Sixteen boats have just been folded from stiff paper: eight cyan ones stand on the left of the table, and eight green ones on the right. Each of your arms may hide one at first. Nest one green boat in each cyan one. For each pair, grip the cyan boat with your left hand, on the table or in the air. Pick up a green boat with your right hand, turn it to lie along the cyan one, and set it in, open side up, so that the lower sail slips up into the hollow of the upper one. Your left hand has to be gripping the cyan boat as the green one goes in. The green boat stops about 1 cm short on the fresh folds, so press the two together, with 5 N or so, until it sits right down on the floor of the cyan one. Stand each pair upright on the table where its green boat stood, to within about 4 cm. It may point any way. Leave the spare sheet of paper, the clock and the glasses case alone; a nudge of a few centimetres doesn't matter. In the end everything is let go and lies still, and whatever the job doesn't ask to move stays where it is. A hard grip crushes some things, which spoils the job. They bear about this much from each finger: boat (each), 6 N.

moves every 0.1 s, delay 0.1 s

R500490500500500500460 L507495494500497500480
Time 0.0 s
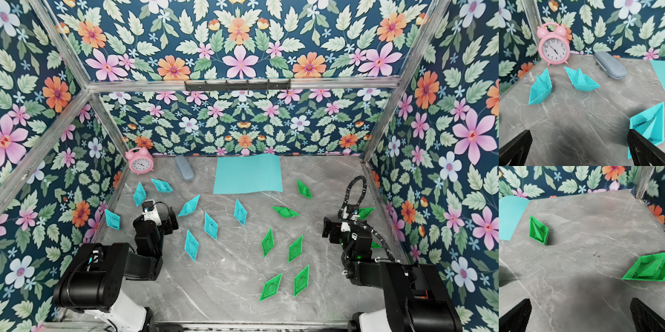C548 R573705365502546589599509493093 L408699374478528593597504522094

R500481500500500500460 L514491488500494500480
R496474496497500499466 L522491479500489500490
R493471494495500499487 L521494472500484501500
R484484482485501498493 L518502468498479501500
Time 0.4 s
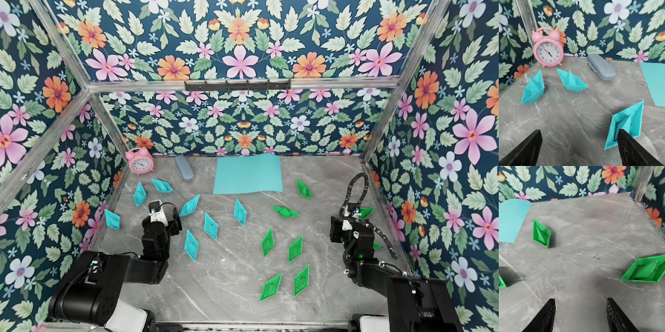C548 R573699364502546589599509493044 L416696371478527594597503522075

R480499471476503497500 L514505465497476501500
R478510462470504496500 L511504464498474502500
R481515456467507495500 L510501465499473502500
R484517453466508494500 L510499467500472502500
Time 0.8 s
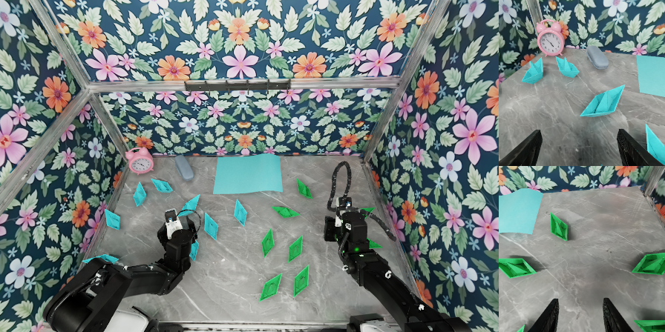C548 R563694359500559581600506495041 L429697362467530590594505533075

R486515452467509494500 L510499466501472503500
R488512452468511493500 L508504463500473505500
R488511452468511493500 L506511460499474508500
R488511451468511493500 L499516460499477509500
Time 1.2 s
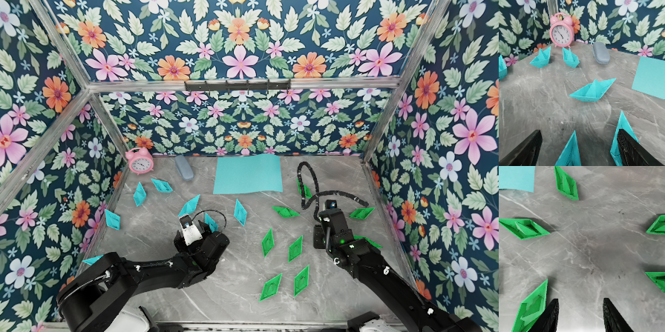C548 R554696348504580560600500492041 L440697355453532582587501549075

R489508451469512493500 L499515463500480509500
R489507451469512493500 L496510469502485509500
R488506452470512493500 L491505476503489509500
R487507451470512494500 L484496483503493508500
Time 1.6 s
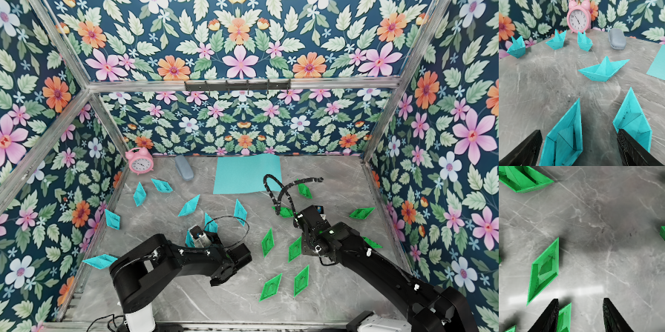C548 R546698336511594533599493487041 L445706348440534573578503562075

R486508451471512495500 L484490491502496507500
R492505462478510496500 L489488496501498507500
R494505466481509497500 L491490497501500507500
R494505470483508497500 L493490498500500507500
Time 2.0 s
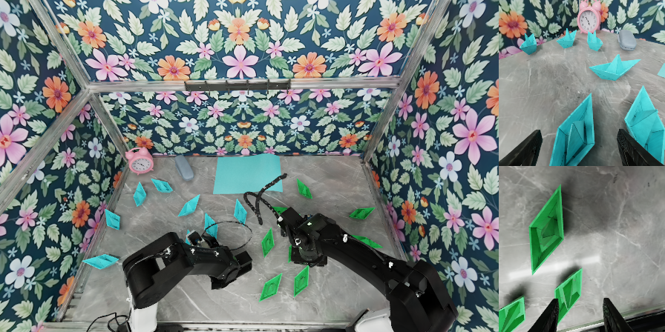C548 R540701326516598509597486482041 L443706345437532571575502566075

R492506472483507497500 L493491499500500508500
R493505477486505497500 L494491499499501507500
R496504481489504498500 L496493500499501506500
R498504484491503498500 L497496500499501504500
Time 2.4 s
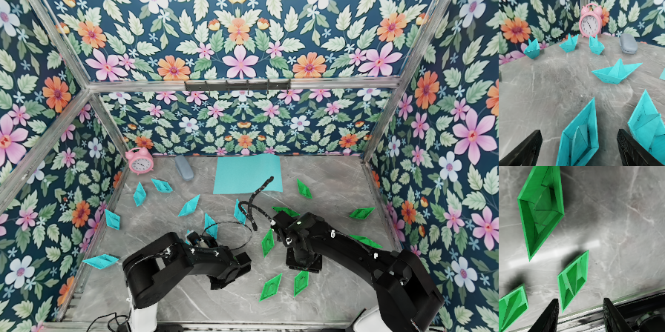C548 R536704321516599496596483479041 L442705345436529571575504566075

R499504486492503497500 L498498500
R500505487492502497500
R500505487493502497500
R501503489494502497500
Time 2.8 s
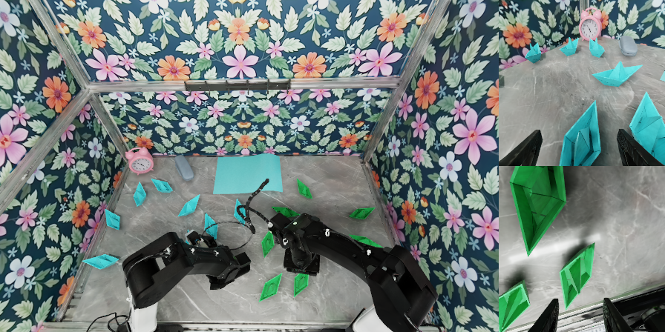C548 R535705318515598490596483478041 L441704345435528571575506566075

R502504490495501497500
R503506491495501497500
R504504492496501497500
R504503492496500497500
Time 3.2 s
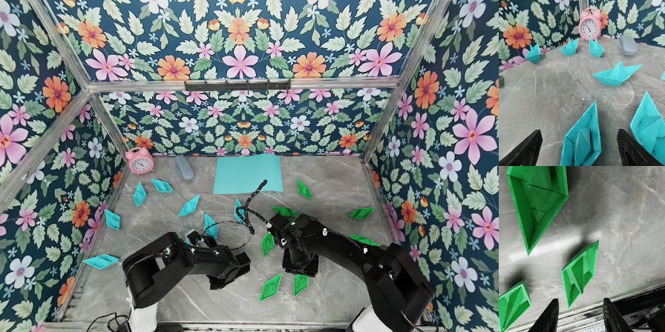C548 R534707318515598488596483477041 L441704345435528571575507566075

R505502491496500496500
R506502491496500496500
R506502491496500496500
R506502491496500496500
R506501492496500496500
R505500493497500497500
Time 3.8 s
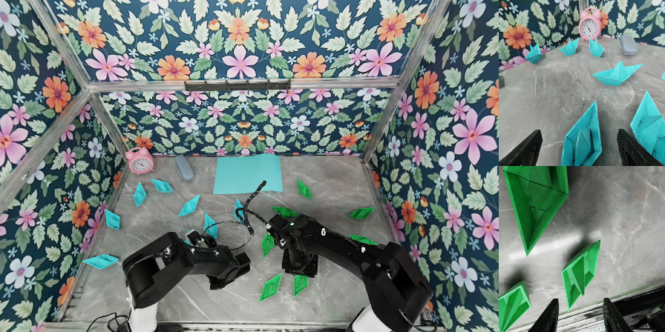C548 R534707317516598487596482477041 L441704345435528571575507566075

R504499495
R503499497
R502499499
hold
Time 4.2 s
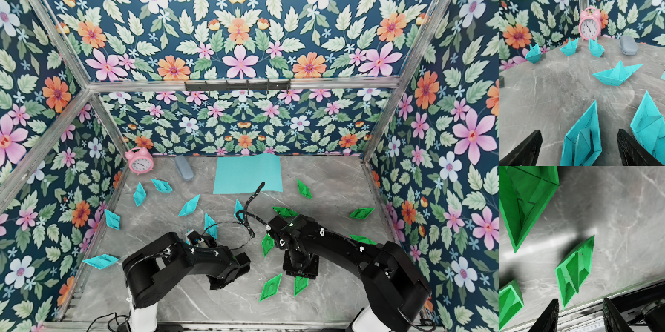C548 R535707316518597485595479478041 L441704345435528571575507566075

hold
hold
R499505501501500500480 L500509500501500498492
R499511501501501500480 L499517501503500497492
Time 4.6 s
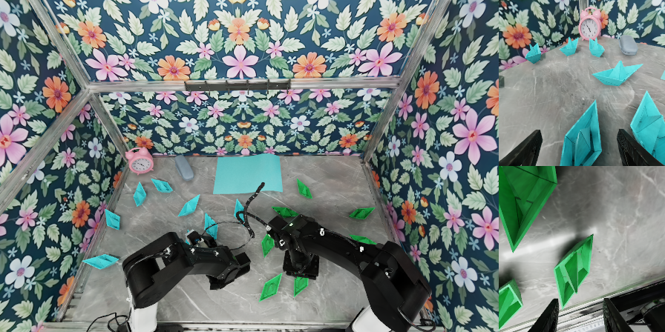C548 R535707315518597484595479478036 L441704345435528571575506566073

R498511502501501501489 L500517501502500497495
R496512504 L501519502502500497500
R495512506 L502519502
R495512505 L500520501501501499500
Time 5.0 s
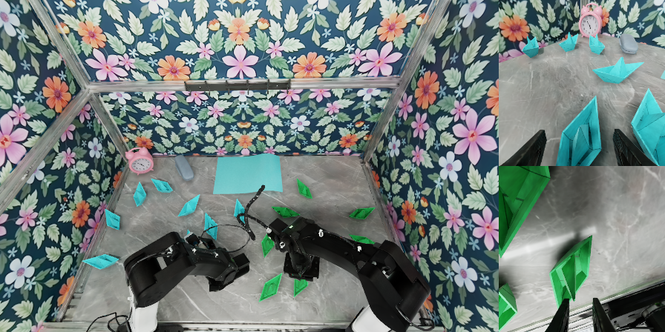C548 R536710315519597484595478477021 L441708345436528572575501566067

R495512505 L500519501
R495510505 L500517501501501499500
R496507505 L501512501
R496507504 L501512501
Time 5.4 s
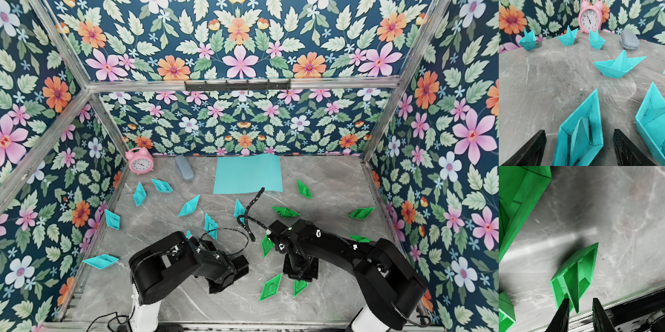C548 R536713315519597484595478477021 L440712345437529572575498566067

R496508504 L501512501
R497509504 L500514500
R497508504 L500512500
R496505504 L499509500
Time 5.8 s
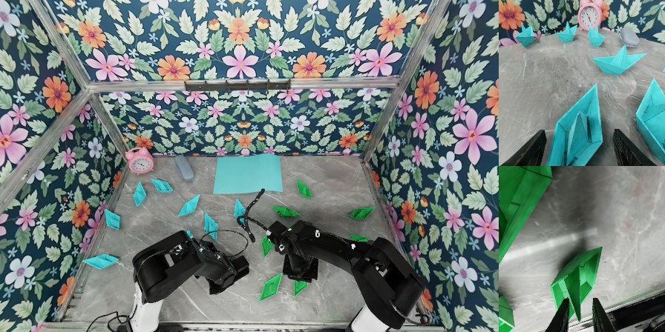C548 R535714315518597484595478477021 L441714345438529573575497566067

R496504504 L499507500
R497503504 L499506499499500503500
R497503503 L499505499499500503500
R497503503 L499505499499500503500
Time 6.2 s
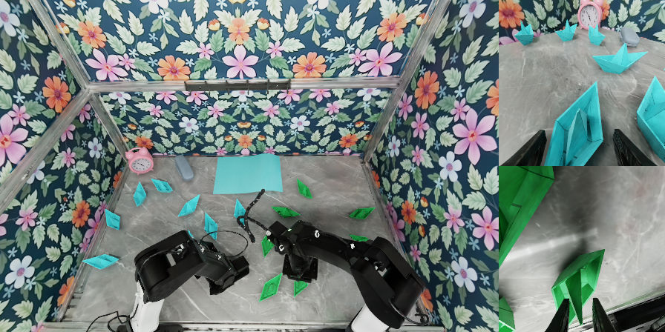C548 R535715315518597484595479477021 L441716345438529573575497566067

R498503503 L500502500
R498502502
L502499501
hold
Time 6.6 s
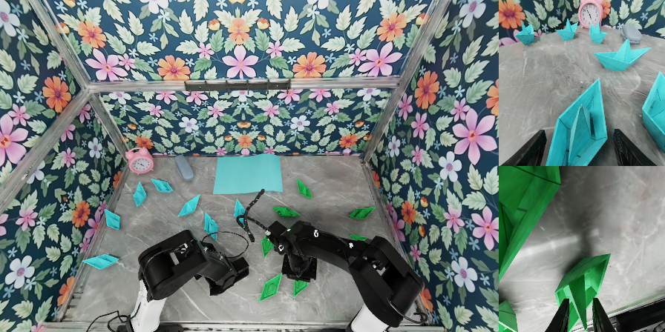C548 R535715316518597485595479477021 L440717345437529572575499566067

hold
hold
hold
hold
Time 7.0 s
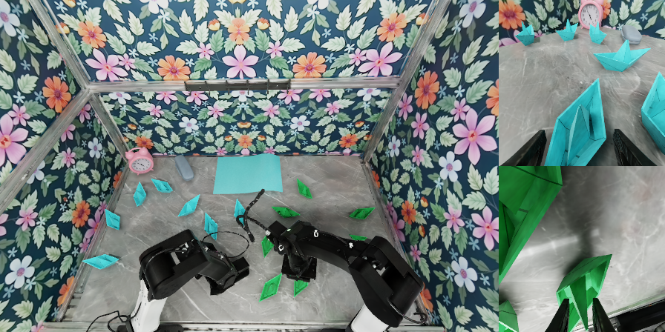C548 R534715316517597485595480477021 L440717345437529572575499566067

hold
hold
R500500500500500500488 L500500500500500500481
R500500500500500500488 L500500500500500500481
R500501500500500500493 L500500500500500500490
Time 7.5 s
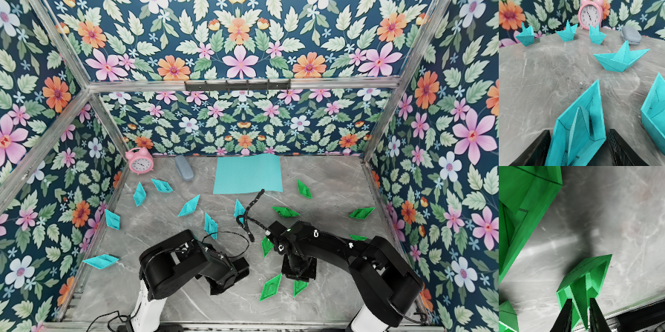C548 R534716316517597485595480477013 L440716345437528572575499566054

R500502500
R500498500 L500496500
R501495500 L501492500
R501488501 L505480498500502500500
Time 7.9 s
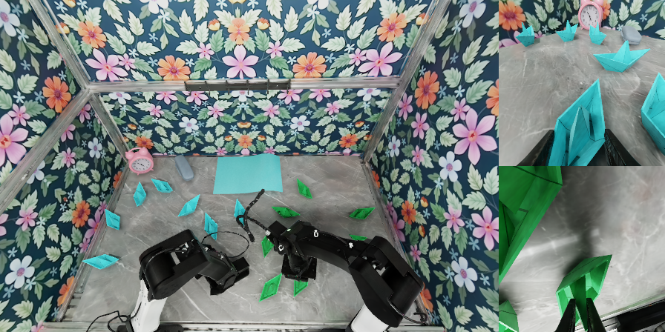C548 R534716316517597485595480477009 L440716345437528572575500566049

R501482501500501499500 L509468497500503499500
R501474503 L517460495501506498500
R502469505501502500500 L524459493501508498500
R505467506501503501500 L528466489500510500500
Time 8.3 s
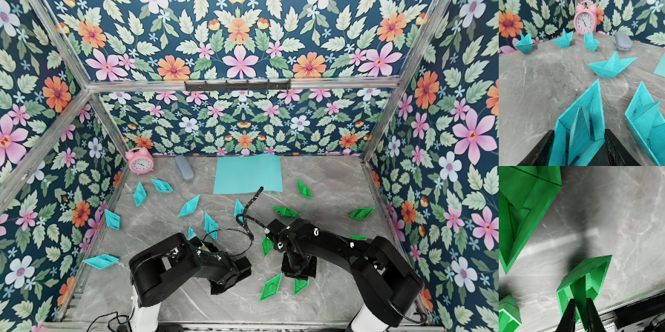C548 R534712316518597484595478477009 L444708344440528575578499562049

R508466508501504500500 L530472486499511501500
R510468510500505500500 L532476485499512501500
R511470511500505500500 L534478486499513500500
R513473513500506500500 L536481486500513499500
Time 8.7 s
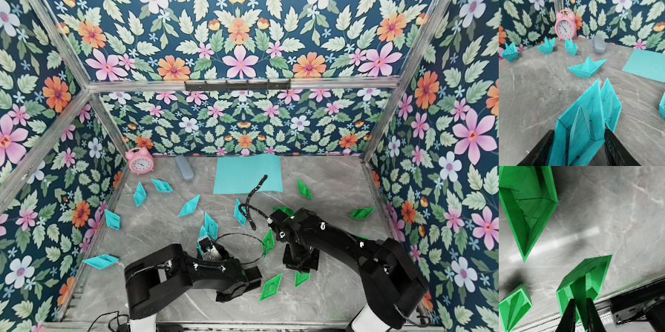C548 R535705320517597484594479471009 L456701340451528583586500551049

R514475514500506500500 L537484486500514499500
R514478516500506500500 L539487486500514500500
R514481517500506500500 L540488487499515501500
R515485518499506499500 L542490487500515500500
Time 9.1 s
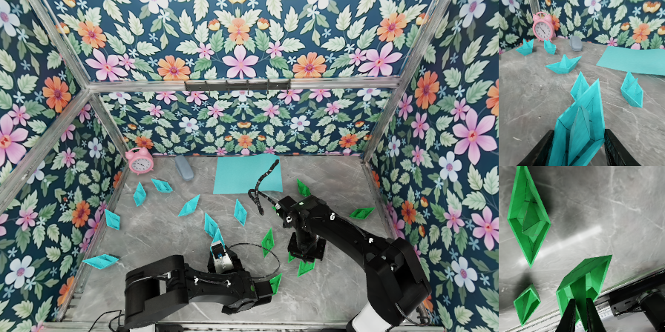C548 R539698325514598483590480462009 L468698335465528589593499537049

R515488518498506499500 L543492487500515500500
R515490519499507499500 L545494488500515499500
R515491520499507499500 L546495488500515499500
R515492520499507499500 L547497488500516499500
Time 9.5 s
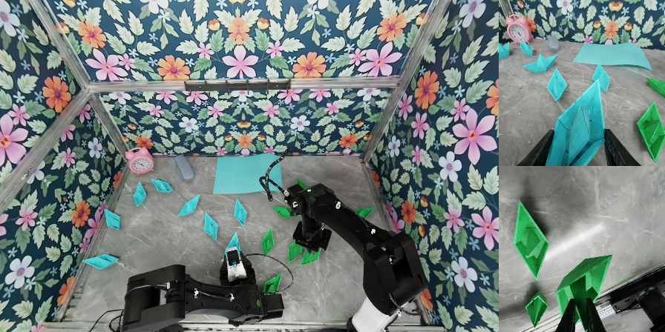C548 R543696332513597481586480453009 L481696330480528594598500521049

R515494521499507499500 L549497488500516499500
R514495520499507500500 L550497487500517498500
R514495519500507500500 L552496487501517498500
R512495517500506500500 L553496487501517497500
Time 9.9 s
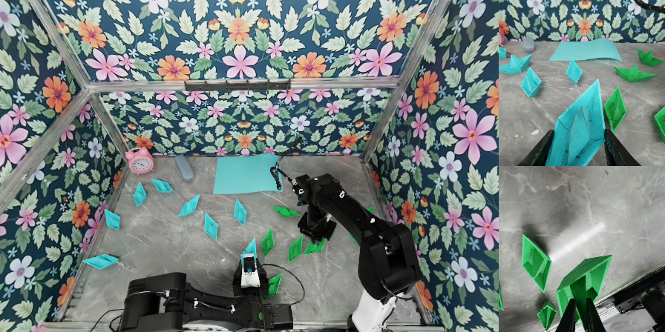C548 R547695339511597480581479445009 L494696325495528596600501505049

R511495515500505500500 L552496487500517497500
R509495513500504500500 L552498486500517498500
R508495511500504500500 L552499485499517498500
R506495508 L554502484498518498500
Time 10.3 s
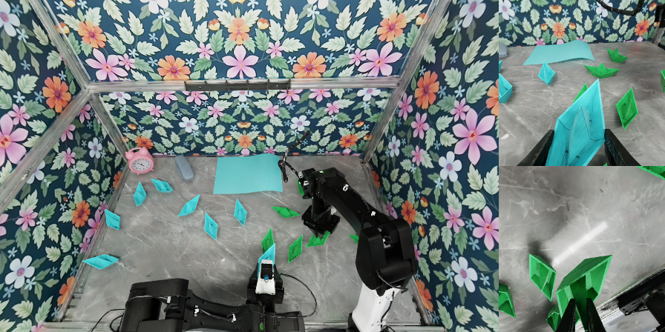C548 R551695344510597479577480440009 L507695321510527596599502489049

R504496506 L555501484498519497500
R503496503 L557502484498519495500
R502496501 L558504483498520494500
R497496496 L556510483498519493500
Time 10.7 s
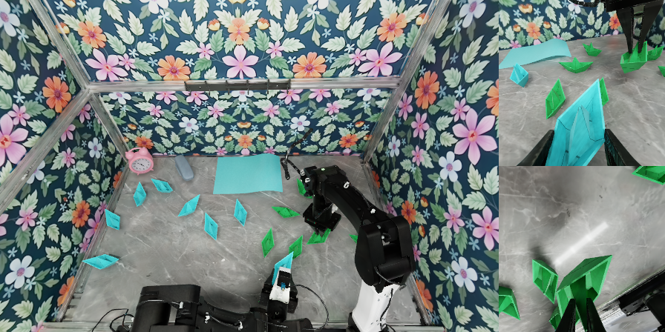C548 R551695346509597479576480439009 L519698317523528593596506474049

R492496492 L553514484498518493500
R483497484 L546520486498515492500
R475498476 L541523488497513492500
R469496472 L533521490497511491500
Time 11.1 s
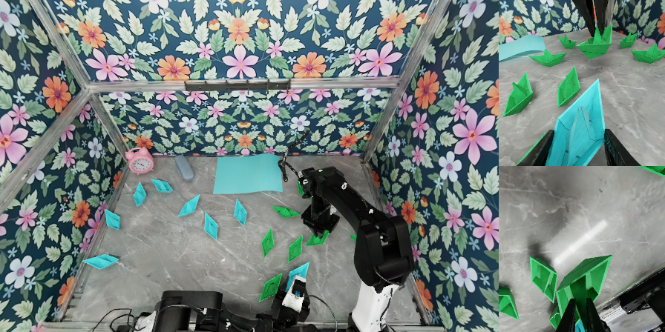C548 R549696343510597477576478439009 L530708313534529589592508462049

R469493474503502501500 L527516492498509491500
R476492482504503502500 L522507493498507490500
R480493485503503502500 L519501494498506490500
R484494487503503501500 L518498494498505491500
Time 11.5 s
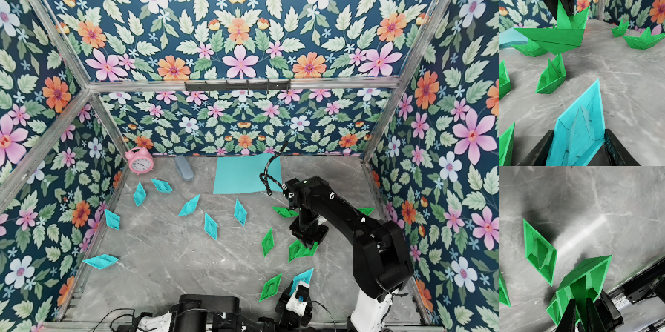C548 R540696335511597476576477440009 L534716312538529588591507458049

R485495488503502501500 L516500494498505493500
R486494489503502502500 L514501494498505494500
R489493492503502502500 L512502494498505495500
R491493493503501502500 L511502495498505496500
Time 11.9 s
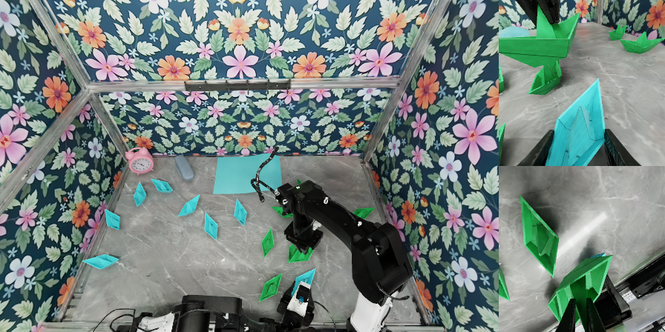C548 R536697331511596476575476439009 L535716312540528588591503458049

R492493493503501502500 L510502495498505497500
R492494493503500501500 L510502495498505497500
R492494493503500501500 L510502495498505497500
R492494494503500502500 L510501495498505497500
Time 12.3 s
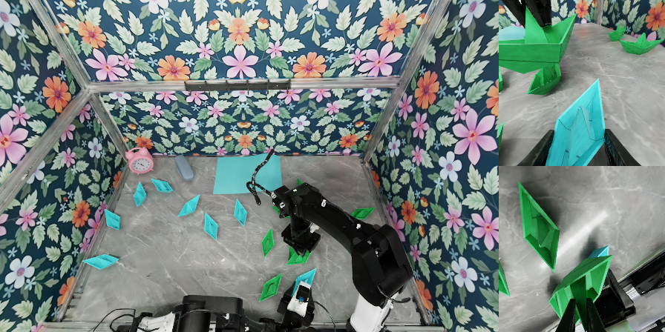C548 R533697330511597476575477438009 L536716312540527588591502458049

R495493495503500502500 L509501495498505498500
R497493497503500502500 L507501495498504499500
R498493499503500502500 L505501496499503499500
R499493499 L502501497
